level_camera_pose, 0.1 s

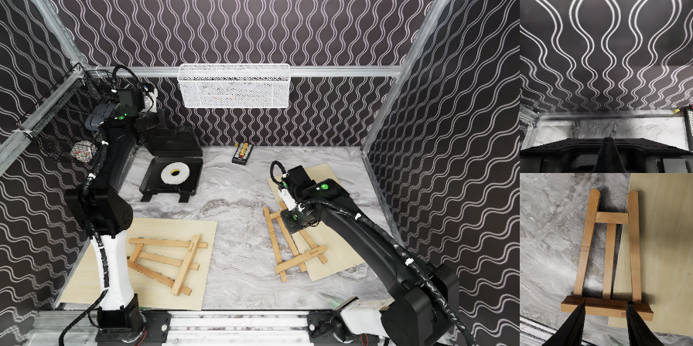R 105 639 316, -11 97 23, 91 0 42, 40. L -375 527 700, 2 52 86, 100 0 -2, 0. Camera 800, 0 78 63, 100 0 0
R526660329489597523591500542040 L406632425502552586600500498000

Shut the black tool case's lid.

L406640427502554584600500498000
